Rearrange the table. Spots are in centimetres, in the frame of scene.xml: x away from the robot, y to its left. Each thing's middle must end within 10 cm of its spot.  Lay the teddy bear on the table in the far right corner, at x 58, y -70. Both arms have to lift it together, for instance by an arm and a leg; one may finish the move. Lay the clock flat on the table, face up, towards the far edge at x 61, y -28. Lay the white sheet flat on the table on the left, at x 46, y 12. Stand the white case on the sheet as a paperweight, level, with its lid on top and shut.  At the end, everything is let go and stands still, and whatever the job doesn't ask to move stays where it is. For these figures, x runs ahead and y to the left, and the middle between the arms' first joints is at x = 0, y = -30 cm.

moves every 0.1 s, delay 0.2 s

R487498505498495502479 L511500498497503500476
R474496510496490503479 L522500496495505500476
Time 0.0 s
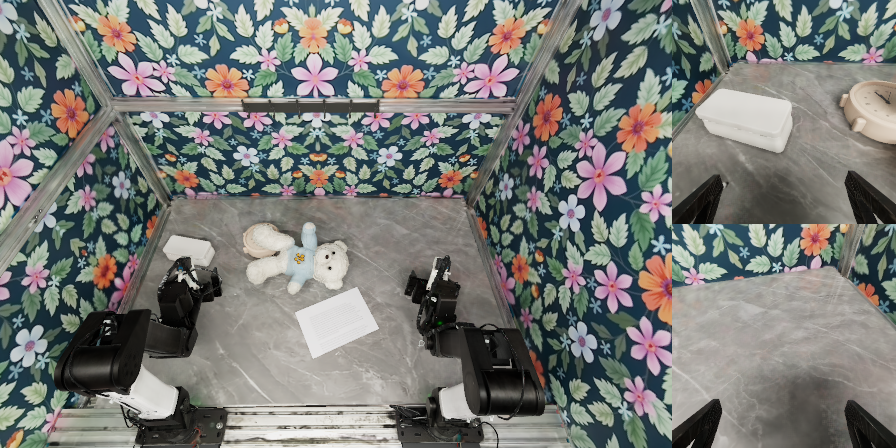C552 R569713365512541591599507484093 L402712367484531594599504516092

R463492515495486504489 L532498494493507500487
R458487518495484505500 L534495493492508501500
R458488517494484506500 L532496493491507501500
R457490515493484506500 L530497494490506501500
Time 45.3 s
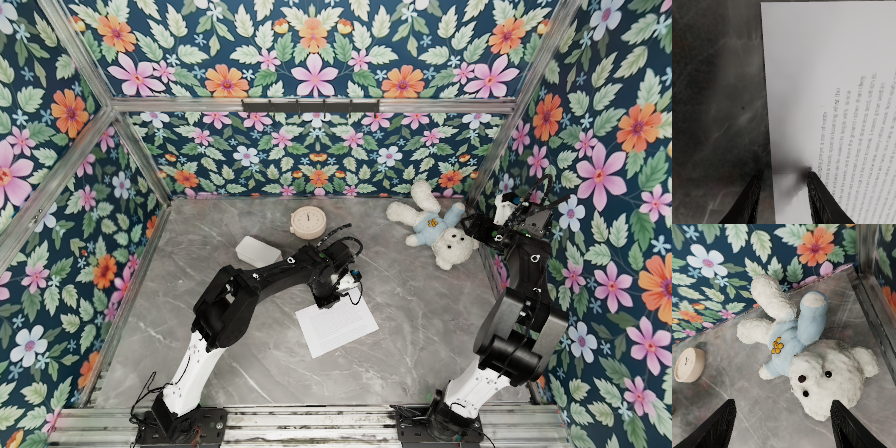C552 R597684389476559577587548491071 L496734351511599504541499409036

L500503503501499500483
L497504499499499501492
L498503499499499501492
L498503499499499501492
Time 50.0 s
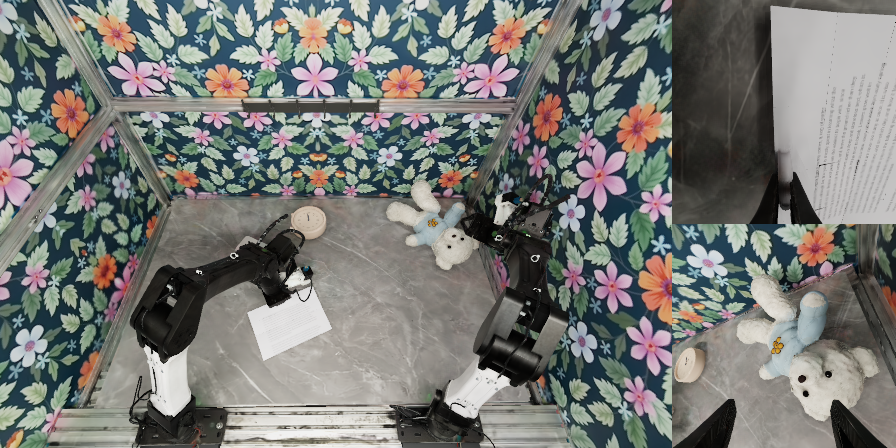C552 R597684389476559577587548491071 L460730350509599504545499411008

L463497501501493497492
L463498501501491498492
L463498502501490498492
L463498503501489498492
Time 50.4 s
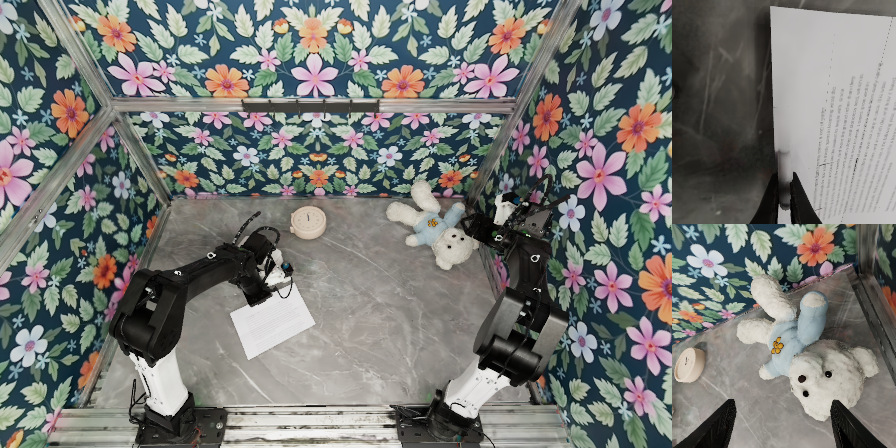C552 R597684389476559577587548491071 L449730351510599505551499414008

L462498504501489498492
L462498504501489498492
L463498504502489498492
L463498504501489498492
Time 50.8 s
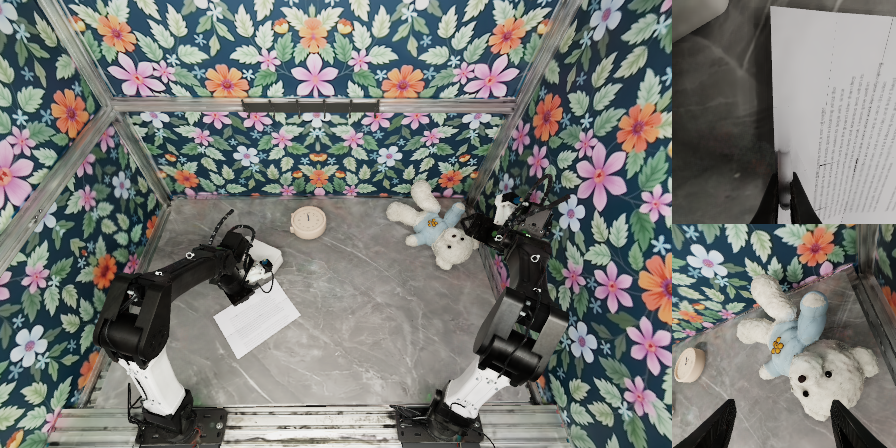C552 R597684389476559577587548491071 L434729352509599507564499423008

L463498505501488498492
L463498507501488498492
L463498508501488498492
L464498510501489498492
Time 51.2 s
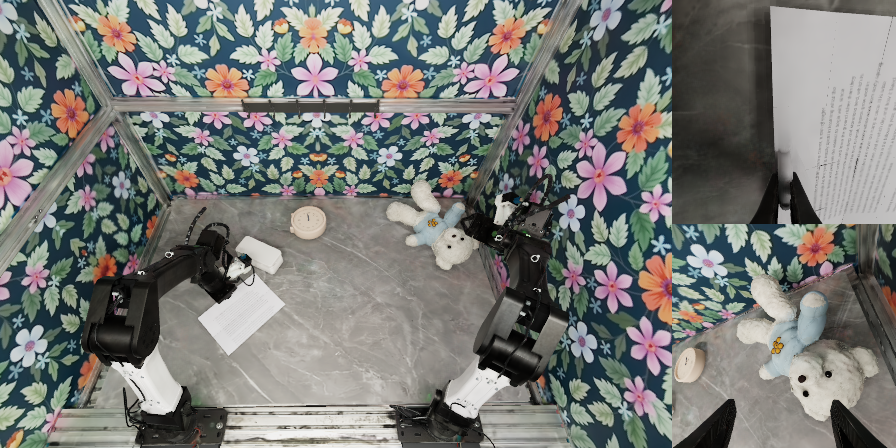C552 R597684389476559577587548491071 L420729353508599509575500434008

L464498513501489498492
L464498515501489498492
L464502514499488498492
L465504513498488498492
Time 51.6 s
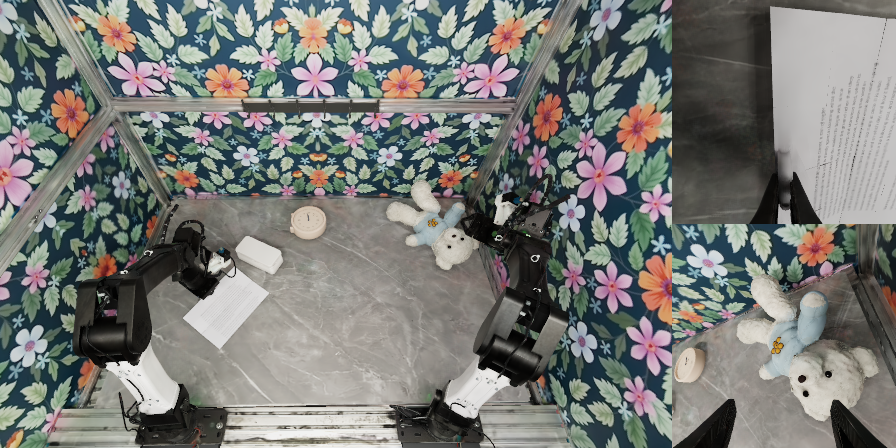C552 R597684389476559577587548491071 L407728357506599512585502447008

L465505514498488498492
L465504515498487498492
L465504516498486498492
L465504517498485497492
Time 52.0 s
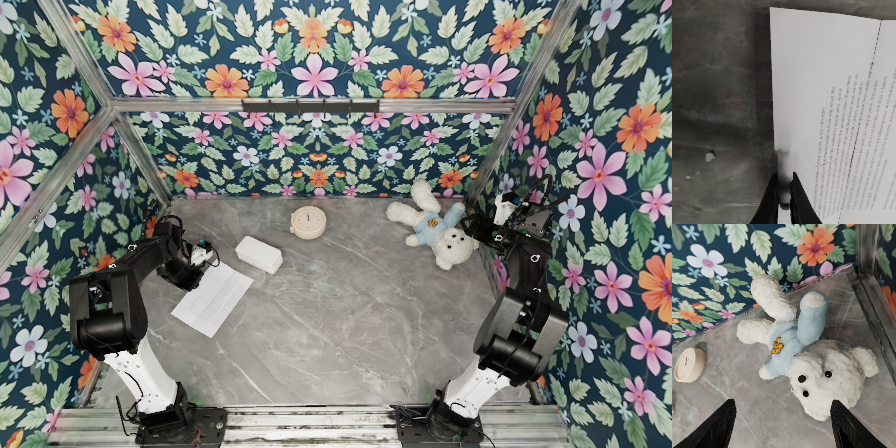C552 R597684389476559577587548491071 L395728362504599514591502458008

L466505518498485497492
L467505518498485497492
L469506520497485497492
L470507521497485498492
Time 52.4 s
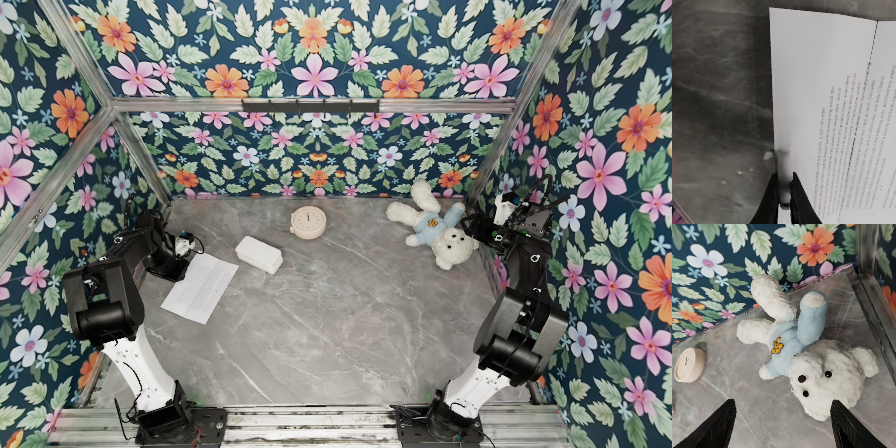C552 R597684389476559577587548491071 L383727369502599515596502472008

L473510520497486498492
L477512516497487498492
L480513511496488498492
L484514509496490498492
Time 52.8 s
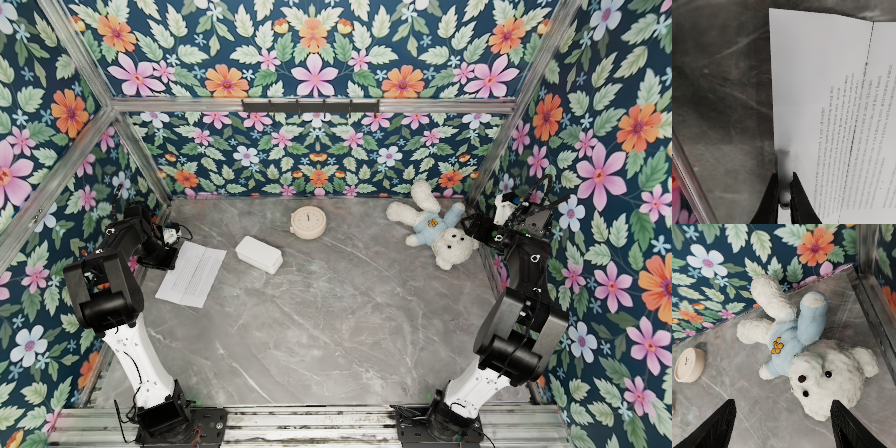C552 R597684389476559577587548491071 L373727377501599516599502486008

L487514506496492498492
L489514504497493499492
L491514503497494499492
L492512502497495499492
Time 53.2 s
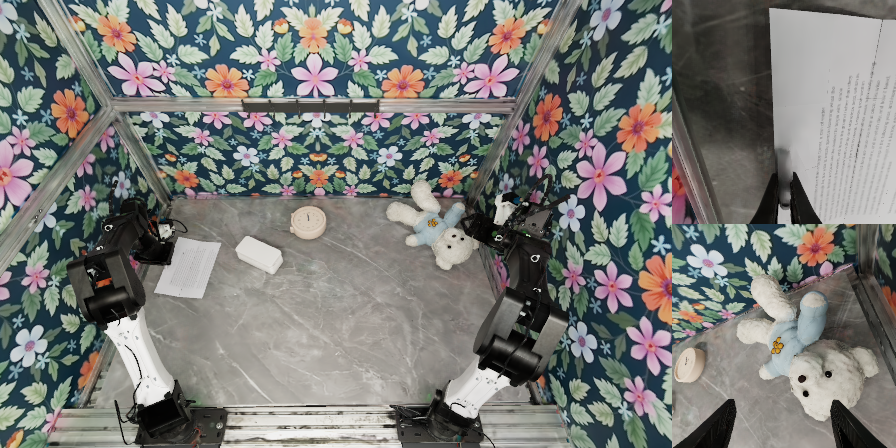C552 R597684389476559577587548491071 L368729382500599516600500494008

L492512503497496499492
L492512502497496500492
L491513502497496500492
L492513501497496500492
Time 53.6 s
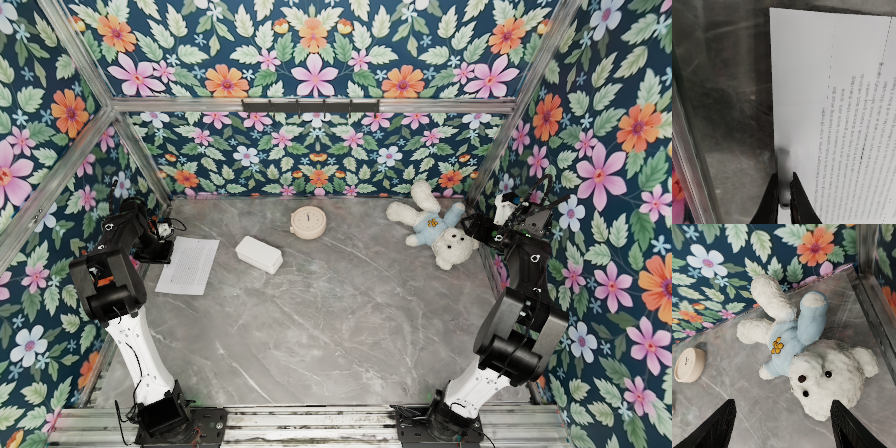C552 R597684389476559577587548491071 L367730383500599516600500497008

L493512500498496499492
L494511499498497499492
L495510498498498499492
L496510498
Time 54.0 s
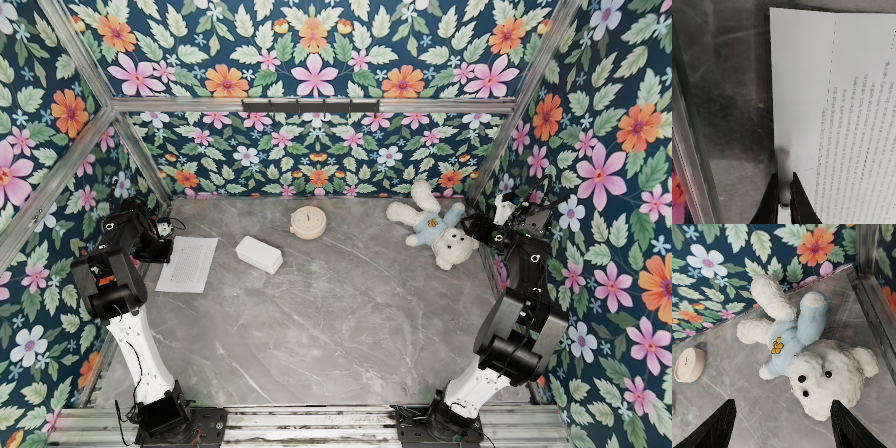C552 R597684389476559577587548491071 L366731385500599515600500500008

L497510499
L497510499
L497509498
L498505498
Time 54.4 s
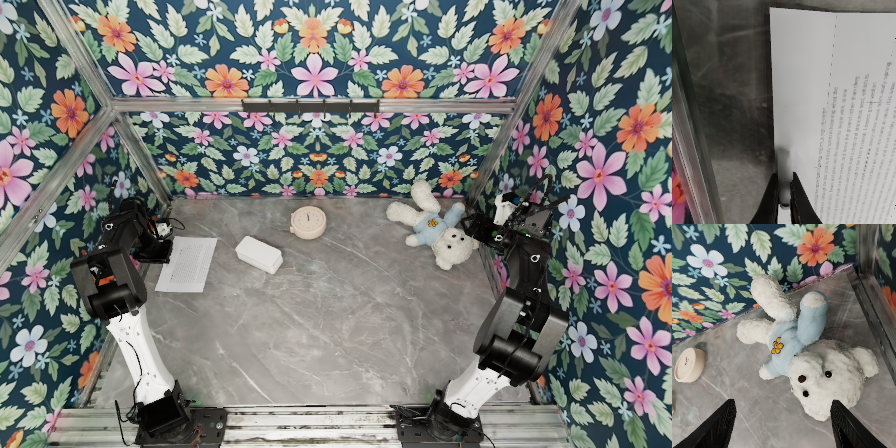C552 R597684389476559577587548491071 L365732385500599515600500501008

L499502499
hold
hold
hold
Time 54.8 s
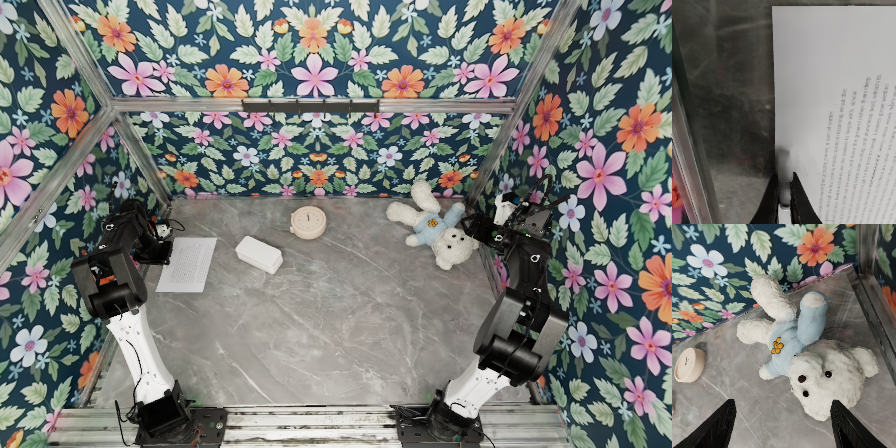C552 R597684389476559577587548491071 L364733384500599514600500501008

hold
L500501499499500500514
L500500499499500500512
L500500499500500500510
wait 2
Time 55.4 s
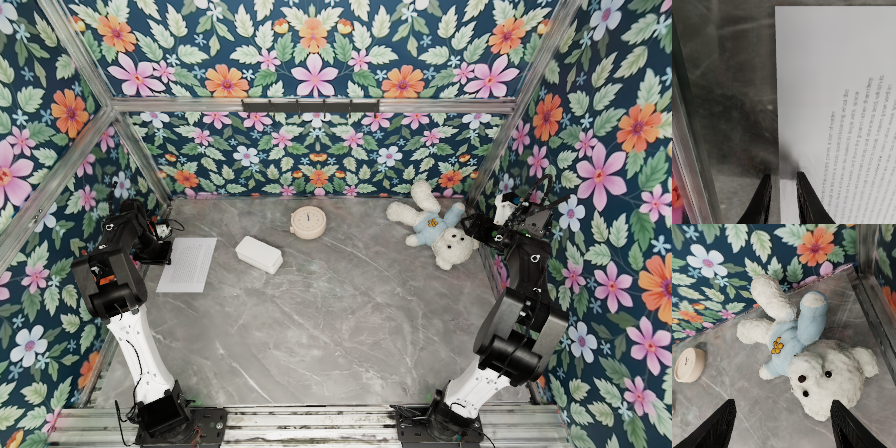C552 R597684389476559577587548491071 L364734384500599513600500502020

hold
L501482499
L501464498
L514460499500495500540
L525459502503490501540
L536464502503485501540
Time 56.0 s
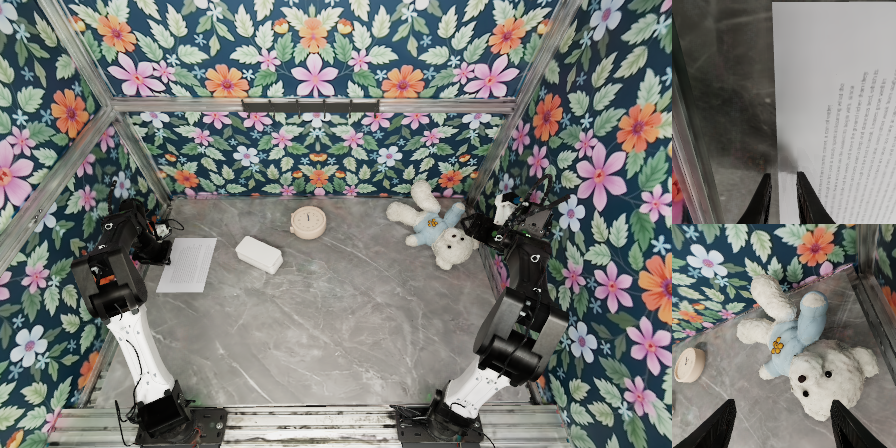C552 R597684389476559577587548491071 L364731384501599512600499502029

L545465504504484501533
L547467507505482502524
L544471505506481502508
L541474505506480502500
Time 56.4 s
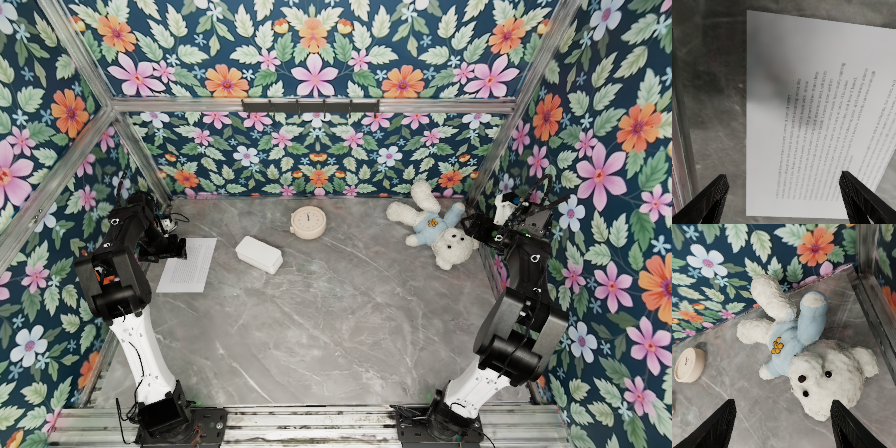C552 R597684389476559577587548491071 L374725384500599511599498515087

L539475506507479502500
L539475508508479502500
L540476508508479502500
L540477507507479502500
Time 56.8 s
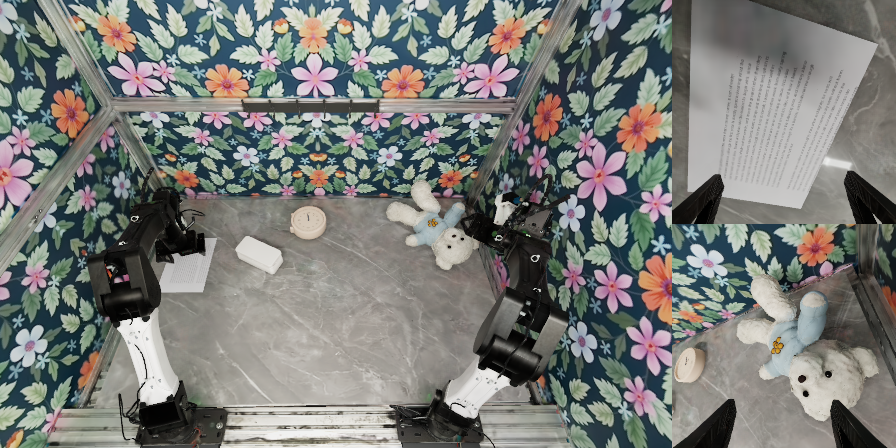C552 R597684389476559577587548491071 L388722384498599511595499531091

L540477507507479502500
L540478506507478502500
L540478505507478503500
L540477506508478503500
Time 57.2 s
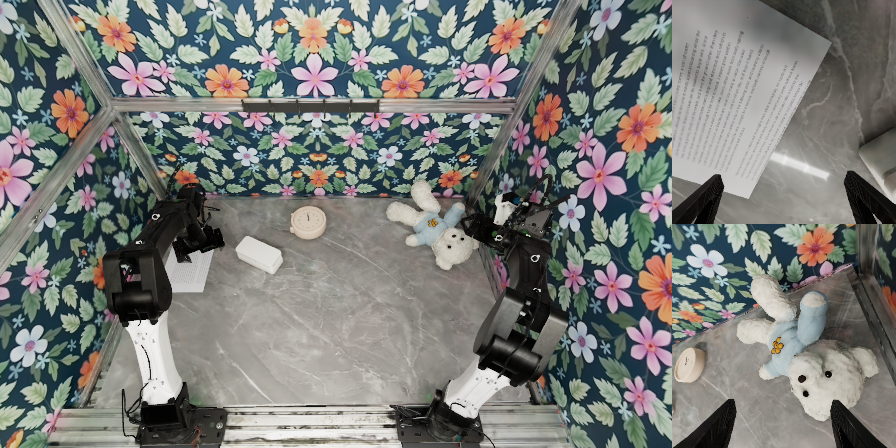C552 R597684389476559577587548491071 L402721386494599512588499548091

L539476506508478502500
L539475506508479502500
L539476506507479502500
L539480505506479502500
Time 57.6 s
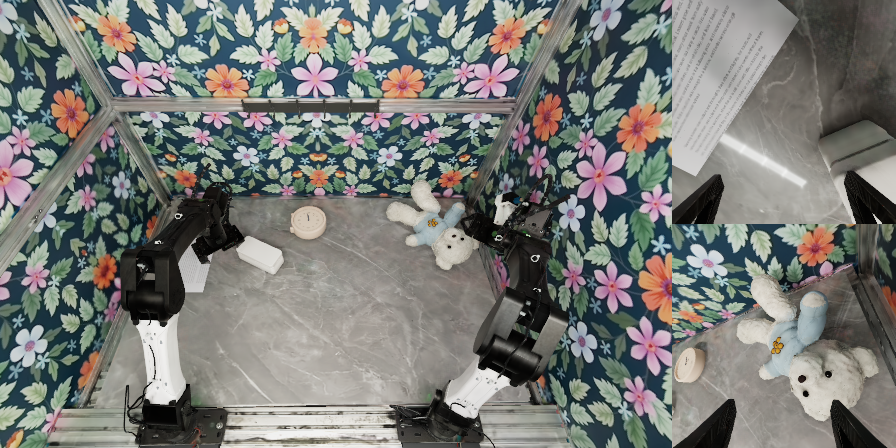C552 R597684389476559577587548491071 L415720387490599513577499563091

L539485504505478502500
L525495500502483502500
L522499498500485503500
L519498498500486503500
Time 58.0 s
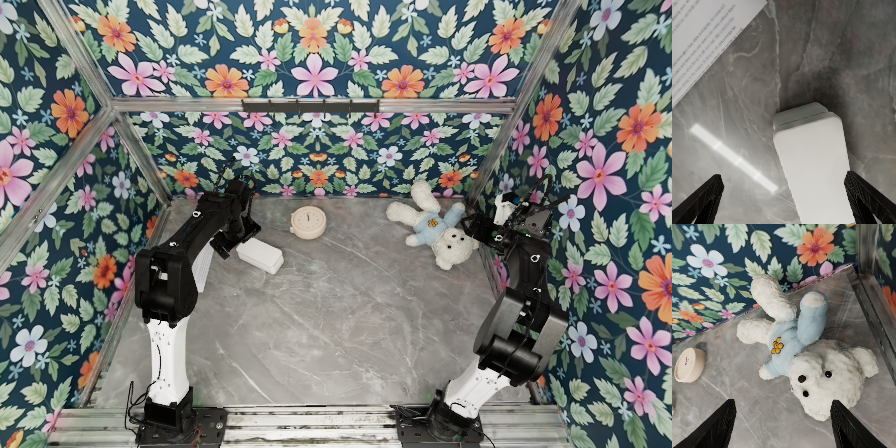C552 R597684389476559577587548491071 L428714390488598518565494576091

L520494501502487503500
L515494499502490503500
L515494497501492503500
L512495498501493503500
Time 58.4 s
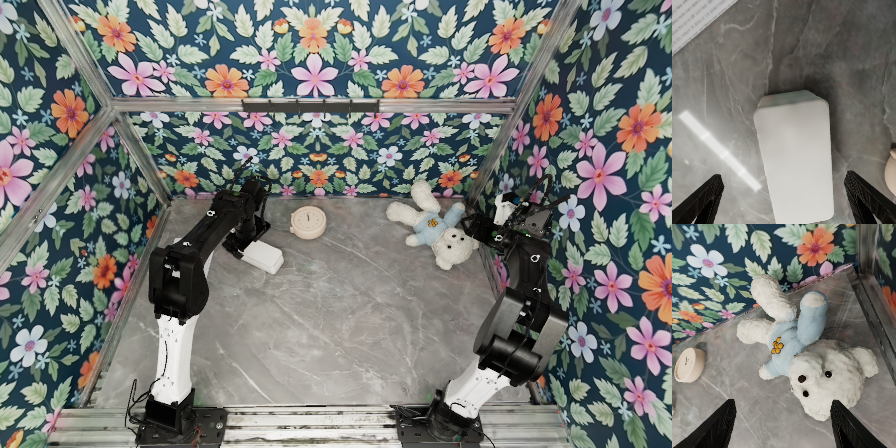C552 R597684389476559577587548491071 L434714390486598516556494583091

L511496500501493503500
L510497499500495503500
L510496498500495503500
L509496498500496503500
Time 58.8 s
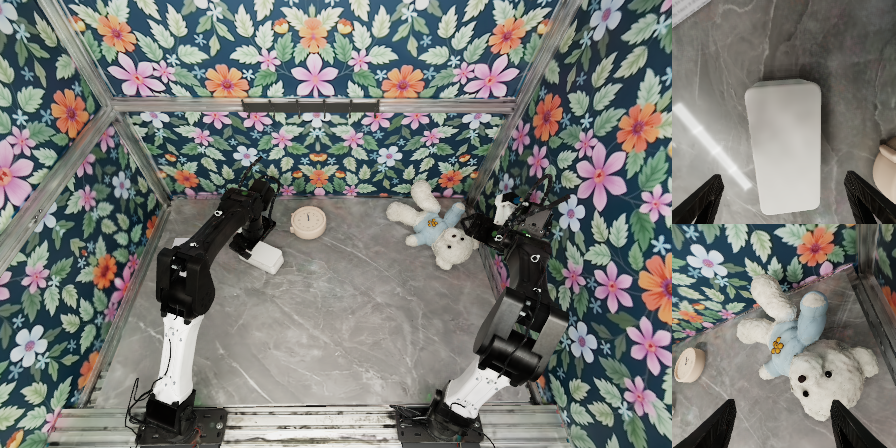C552 R597684389476559577587548491071 L439713391484597516549493587091

L509496497500496503500
L509496497500497503500
L506497497500498503500
L503498497500499503500
